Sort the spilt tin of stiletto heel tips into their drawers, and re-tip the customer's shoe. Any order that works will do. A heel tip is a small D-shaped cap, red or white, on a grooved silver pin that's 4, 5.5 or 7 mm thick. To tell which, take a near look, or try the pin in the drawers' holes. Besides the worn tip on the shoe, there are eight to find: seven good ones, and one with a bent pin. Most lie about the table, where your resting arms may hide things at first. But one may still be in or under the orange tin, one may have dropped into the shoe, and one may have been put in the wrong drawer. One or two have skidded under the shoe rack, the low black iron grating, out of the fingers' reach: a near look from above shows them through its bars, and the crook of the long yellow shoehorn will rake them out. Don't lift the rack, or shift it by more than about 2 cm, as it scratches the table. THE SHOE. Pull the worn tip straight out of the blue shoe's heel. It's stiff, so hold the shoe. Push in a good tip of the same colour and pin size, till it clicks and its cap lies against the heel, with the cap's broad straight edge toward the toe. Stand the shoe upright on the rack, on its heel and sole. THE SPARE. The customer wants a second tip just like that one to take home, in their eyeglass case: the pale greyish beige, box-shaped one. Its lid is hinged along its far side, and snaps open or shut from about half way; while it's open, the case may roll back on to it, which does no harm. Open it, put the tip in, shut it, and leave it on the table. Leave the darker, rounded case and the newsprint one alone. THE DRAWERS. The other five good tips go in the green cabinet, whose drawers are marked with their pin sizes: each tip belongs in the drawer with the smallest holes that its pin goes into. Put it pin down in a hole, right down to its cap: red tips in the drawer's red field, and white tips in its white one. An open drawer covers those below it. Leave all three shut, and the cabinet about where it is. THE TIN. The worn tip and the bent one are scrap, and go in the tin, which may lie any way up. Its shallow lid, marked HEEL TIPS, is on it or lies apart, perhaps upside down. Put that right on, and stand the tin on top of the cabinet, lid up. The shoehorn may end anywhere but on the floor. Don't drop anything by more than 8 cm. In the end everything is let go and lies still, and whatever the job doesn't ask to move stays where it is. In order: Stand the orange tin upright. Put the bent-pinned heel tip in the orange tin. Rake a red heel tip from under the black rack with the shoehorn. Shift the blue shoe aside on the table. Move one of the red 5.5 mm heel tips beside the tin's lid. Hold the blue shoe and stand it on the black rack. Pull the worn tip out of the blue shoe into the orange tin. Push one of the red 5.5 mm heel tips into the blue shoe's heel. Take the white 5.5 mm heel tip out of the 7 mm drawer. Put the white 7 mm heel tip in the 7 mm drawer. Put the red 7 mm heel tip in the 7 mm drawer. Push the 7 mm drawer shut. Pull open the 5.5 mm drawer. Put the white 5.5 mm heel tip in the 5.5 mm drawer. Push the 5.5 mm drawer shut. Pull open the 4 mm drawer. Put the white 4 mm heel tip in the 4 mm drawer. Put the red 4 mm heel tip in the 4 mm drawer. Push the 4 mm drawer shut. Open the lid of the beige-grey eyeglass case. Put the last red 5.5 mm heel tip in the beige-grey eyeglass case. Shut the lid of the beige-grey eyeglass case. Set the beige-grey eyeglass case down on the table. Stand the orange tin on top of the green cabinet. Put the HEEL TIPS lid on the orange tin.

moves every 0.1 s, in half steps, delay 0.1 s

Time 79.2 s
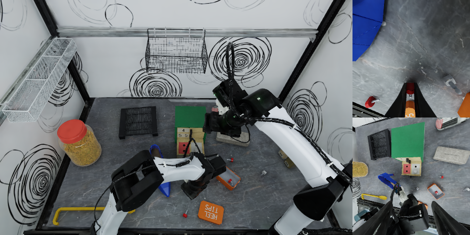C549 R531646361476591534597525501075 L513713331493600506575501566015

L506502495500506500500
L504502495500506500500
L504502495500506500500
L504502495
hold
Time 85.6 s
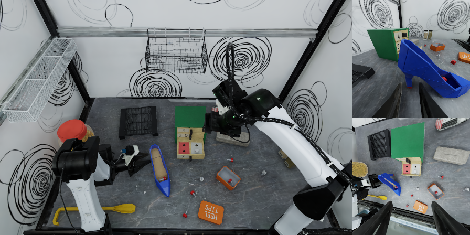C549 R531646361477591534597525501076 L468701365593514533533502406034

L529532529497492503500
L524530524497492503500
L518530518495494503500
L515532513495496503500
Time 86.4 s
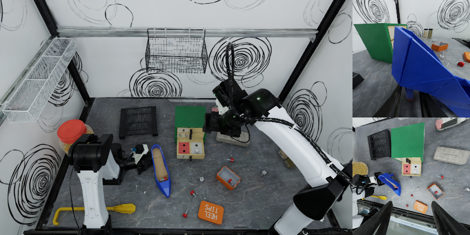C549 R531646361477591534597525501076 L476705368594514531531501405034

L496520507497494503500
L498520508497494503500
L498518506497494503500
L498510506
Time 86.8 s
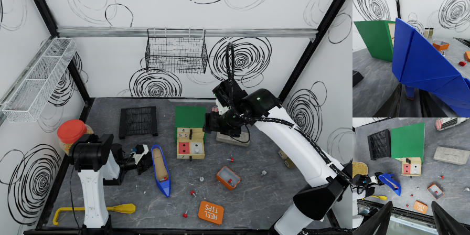C549 R531646361477591534597525501076 L475706368593515532533500405034

L499504504
hold
hold
hold
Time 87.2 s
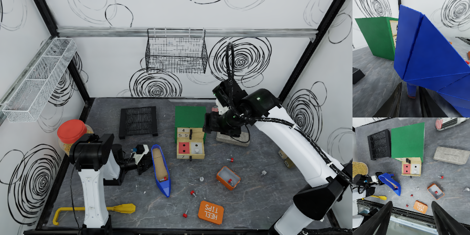C549 R531646361477591534597525501076 L475707369593516534534500406034

hold
L501500498500502500466
L501500498500502500466
L501500498500500500485
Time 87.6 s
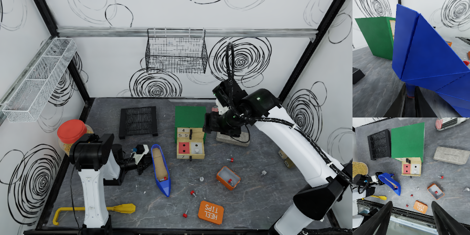C549 R531646361477591534597525501076 L475707369593516534534500406016

L501500498500500500485
L501500498500500500485
L498490499493496502490
L495480503486492504490
L490478507480478513490
L486478513478464519490
L482488505471450527490
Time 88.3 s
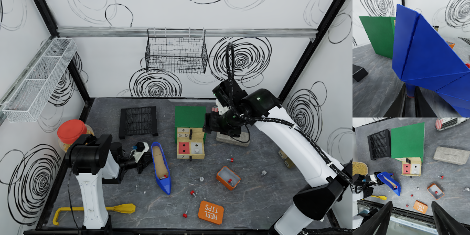C549 R531646361477591534597525501076 L474705370590521538540497408016

L477502501464440531490
L469508491457432533490
L463510485455426533490
L458514473451424532490
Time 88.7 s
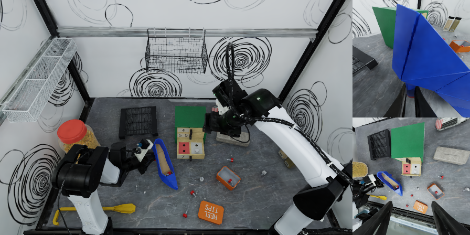C549 R531646361477591534597525501076 L474702369574540554561494421016

L452516465450422529490
L448514458450420527490
L444514450449418525490
L443506446451418523490
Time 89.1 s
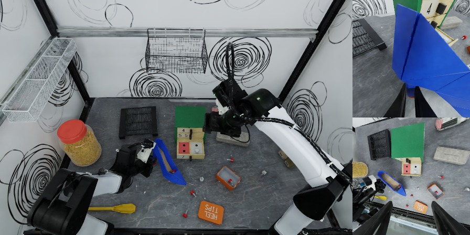C549 R531646361477591534597525501076 L472701363548562563583491445016

L446494449456418521490
L452482450461418518490
L455478447463418514490
L457480441460418507490
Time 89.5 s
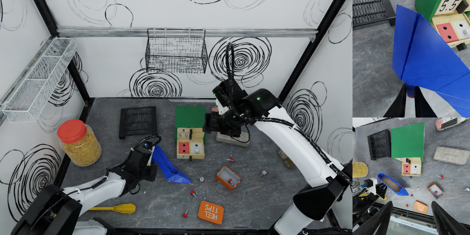C549 R531646361477591534597525501076 L470701354521579557597492475016

L460482438460416503490
L465488435457418498490
L471496435454418493490
L470504439455416489490
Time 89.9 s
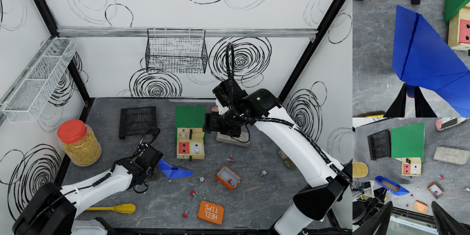C549 R531646361477591534597525501076 L469699346504590543599491511016

L475506443457412483490
L482510447466416480490
L491512454475418478490
L495526459477450481490
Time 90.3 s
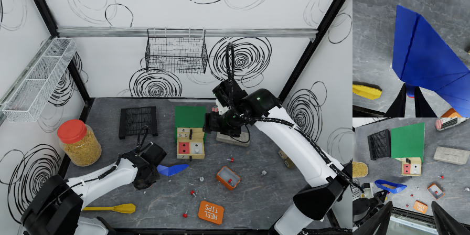C549 R531646361477591534597525501076 L467701338498597524587490548016

L499540460475480480490
L493540460463500477490
L494530463456508472490
L498508472455510468490
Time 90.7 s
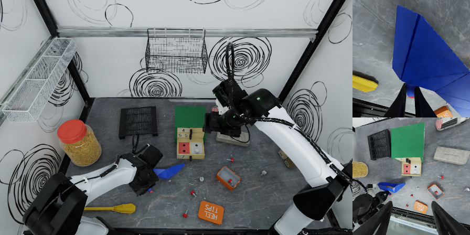C549 R531646361477591534597525501076 L466706333506599510579489561016

L502494473456512466490
L506478479458510467490
L508470479458510465490
L507464475458510467490
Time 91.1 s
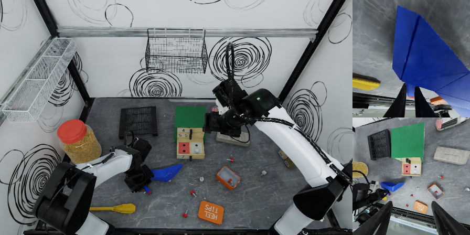C549 R531646361477591534597525501076 L465708333521597490578490562016

L505462470456508466490
L505456470457508469490
L505454470457506469490
L504462478464504473490
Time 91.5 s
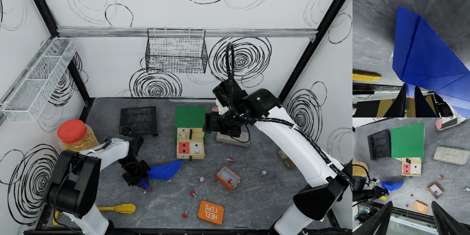C549 R531646361477591534597525501076 L465704334533591474578489562016

L501470488469500478490
L505476485475500484490
L506482481483500489490
L506486479488500490490
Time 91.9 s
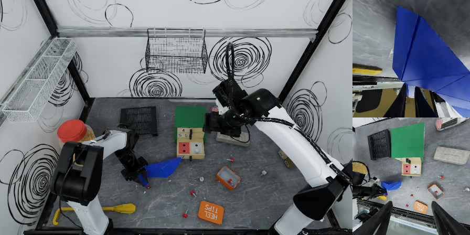C549 R531646361477591534597525501076 L465702335540585464577490563016

L506488481490500493490
L504488480489498495490
L502490480489498495490
L501490482488498497490
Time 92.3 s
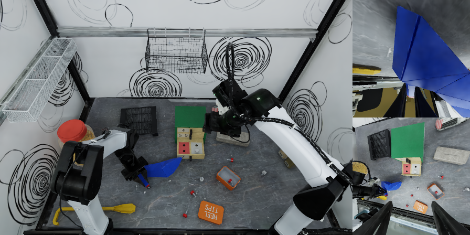C549 R531646361477591534597525501076 L465701335541583464577489562016

L499492481490500497490
L498494487492500500490
L498496493
L497498497
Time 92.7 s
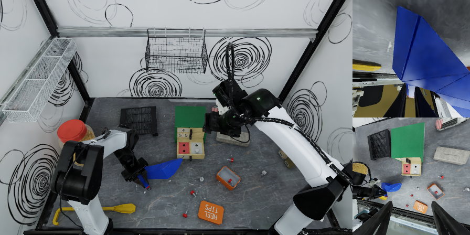C549 R531646361477591534597525501076 L466700333543581460577490563016

hold
hold
hold
hold
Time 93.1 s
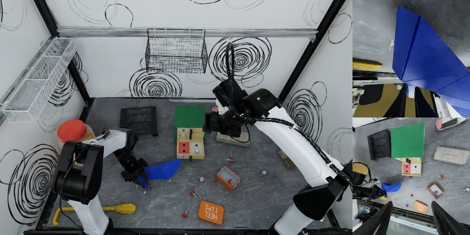C549 R531646361477591534597525501076 L465700332543581459577491563016

hold
L506492495490492499490
L508484488478486498490
L512480489470482497490
L512478493470480497490
L512480493470480495490
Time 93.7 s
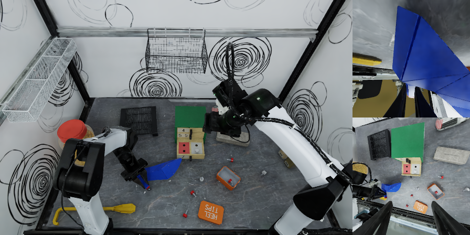C549 R531646361477591534597525501076 L466699332546577455574495567016

L513480491468480495490
L511478491468480495490
L513478491468478495490
L512478489469478493490
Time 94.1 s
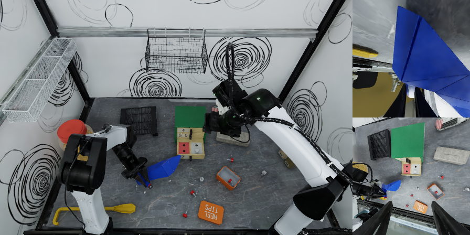C549 R531646361477591534597525501076 L468697332552569450569501573016

L514478489469478491490
L512478493470478489490
L512478493470478489490
L508484494473480492490
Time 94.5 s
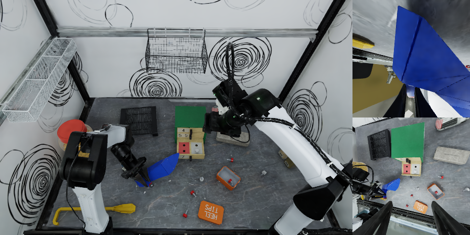C549 R531646361477591534597525501076 L469695332560560448562507578016

L504488493475484493490
L502490492480488496490
L503492490485492500490
L503494488489496501490
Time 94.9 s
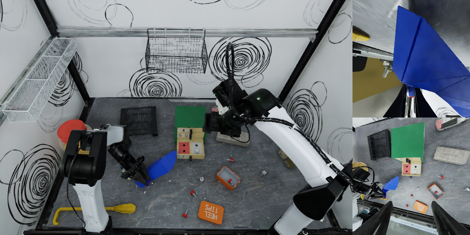C549 R531646361477591534597525501076 L469694332566554448556510582016

L503494488489498501490
L503494488489498501490
L501496488491498502490
L500498492493498502490
L500498494
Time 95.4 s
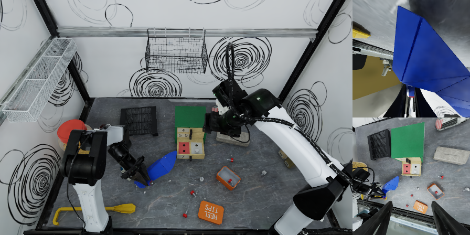C549 R531646361477591534597525501076 L469694332567552447555513582016

L500500494
hold
hold
hold
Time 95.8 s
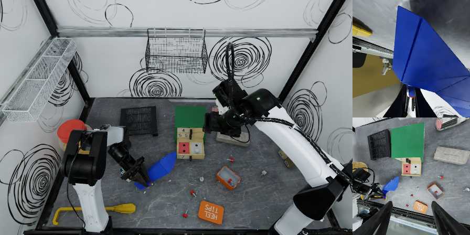C549 R531646361477591534597525501076 L469694331567552447554515583016

hold
hold
R484500504514468487460
R467502505528438475460
R448508501538410463477
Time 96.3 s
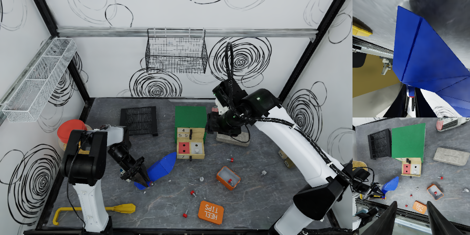C549 R530646362477591535597521511037 L469694331567552446554515583016

R431512492544392457500
R427510487547388453500
R428512483549388454500
R427510479549390454500
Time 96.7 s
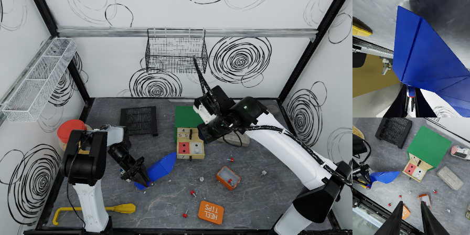C549 R521649359476589538583499556035 L469694331567552446554515583016

R428508477551390454500
R427504472552392457500
R428506468552392457500
R429504465555392456500
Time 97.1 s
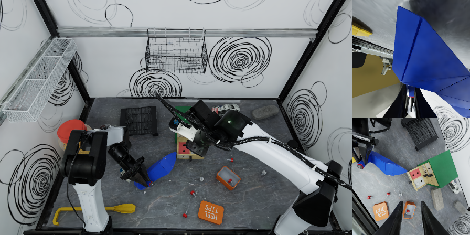C549 R510655353474587542538470587035 L469694331567552446554515583016

R428500460556394458500
R428500456556394458500 L505474504496496499490
R428500454558396459500 L509446505492490498490
R429502452557396461500 L524438526493472494490
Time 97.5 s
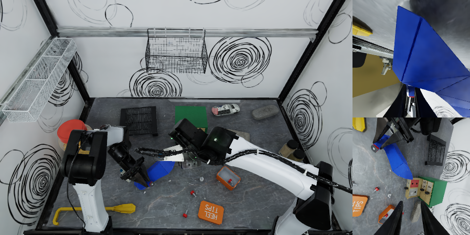C549 R499660345470584545480448583035 L469693330567551446554516583016

R429506450559398461500 L537438551497454489490
R432514453554408466500 L543460559496444484490
R434518456550418471500 L543482560497440482490
R450530471533444479500 L530496534496454486490
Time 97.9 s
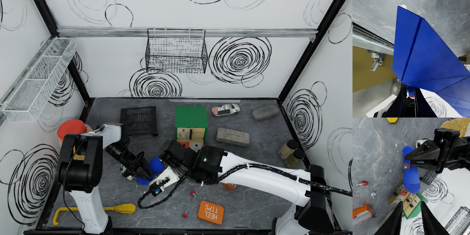C549 R489665336463580548435441548035 L474686334578547459539516591016

R465542484519466485500 L516500515496468491490
R478534496509482490500 L509496517502480494490
R486520498504490495500 L505494518504488495490
R489504495502494499500 L504494522506492495490
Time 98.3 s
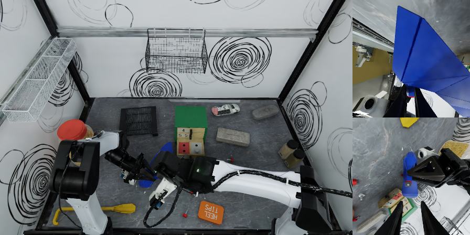C549 R485671334461579548423444530035 L476686334584544468526520595016

R491498495 L503494518506494495490
R493498494 L501496517507494496490
R493498494 L501494517507494496490
R493498494 L502496513505496497490
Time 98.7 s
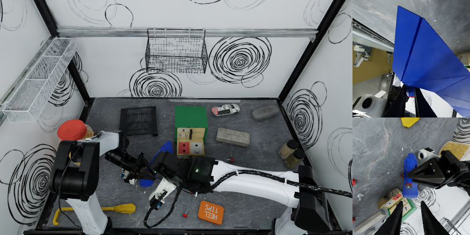C549 R485671334461578548423444529035 L477686335585543470524519595016

R495500494 L502496509
R497500497 L501498504
hold
hold
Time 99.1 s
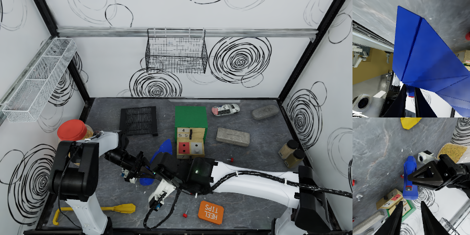C549 R484671333460578548422443527035 L477686336586543472523518596016

hold
R491510510501500504500
R484520518501500511500
R487534521500500508500
R492542521
R494536521
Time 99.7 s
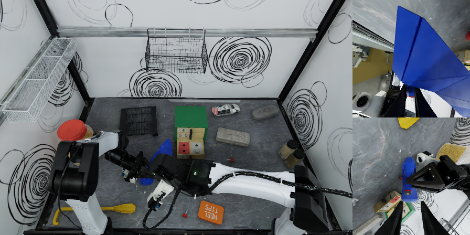C549 R482674334458576549424441526035 L477686336586543472523518596016

R494528519498502501500
R496522513
R499520510496500499500
R502512509
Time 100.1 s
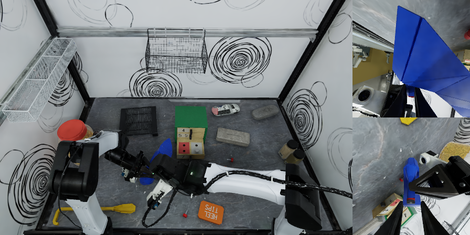C549 R481679336459577549424441527035 L477686337586543472523517596016

R502508507
R503506505
R503504503
R503502503
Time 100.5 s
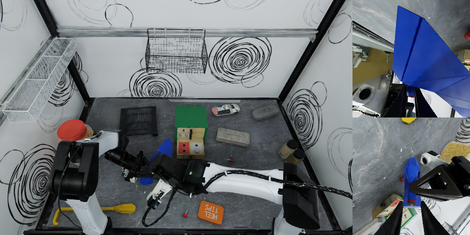C549 R481680337459577549423442527035 L477686337586543472523517596016

R503504503
R503502503
hold
hold
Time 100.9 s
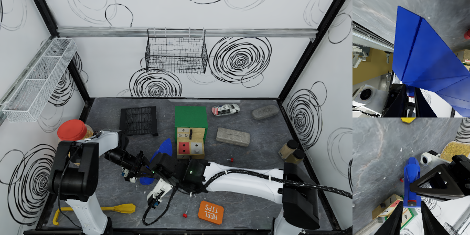C549 R481680337459577548423442528035 L477686337586543472523517596016

hold
R500502500500500500465
R500502500500502500465
R502502501500502500486
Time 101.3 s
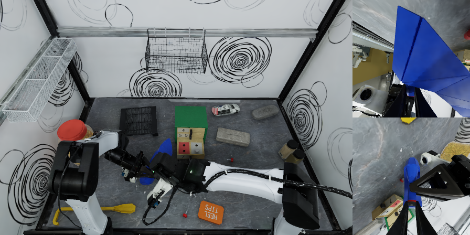C549 R481680337458577548424442528014 L477686337586543472523517596016

R502502501500502500487
R502502501500500500487
hold
hold
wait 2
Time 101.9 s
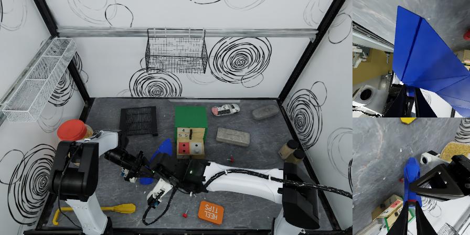C549 R481680337458577548424441528014 L477686337586544472523517596016

hold
R503496503502502499490 L499506498501502502490
R505492506502504499490 L495512496502502507490
R506488508504504499490 L490516497502504509490
R505484510506506502490 L488520497504504509490
R507480512506506502490 L487524494503504511490
R508476515508508502490 L485528494502506515490
R509472517508508502490 L483530493502506515490
R509468517510508503490 L483532493502506515490
R509468517510508503490 L483532493502506515490
R509468517510508503490 L483532493502506515490
R509468517510508503490 L483532493502506515490
R509470517510508503490 L483532493502506515490
R509470517510508503490 L483530493502506515490
R508470517508508502490 L485528494500504513490
R502474513507506504490 L493514490498504508490
R492488500 L502500494
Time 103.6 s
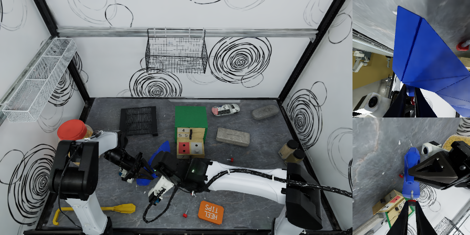C549 R484677340461575554425441528014 L474690336581551471524518596016

R485500487494494505490 L506492500
R485504487494494505490 L508490502500498494490
R485504487495494503490 L508490502500498494490
R486504490495494503490 L506490502500498494490
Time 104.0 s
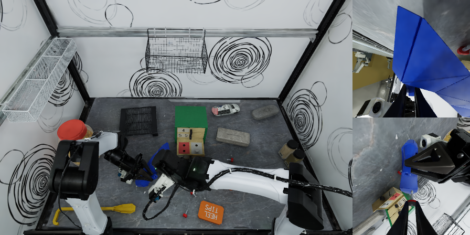C549 R484676341462574555426440529014 L473691336580552470524519595016

R490502493495496503490 L506490502500498494490
R492506493 L506492502
R495508494 L504494501
R499508498 L502496501
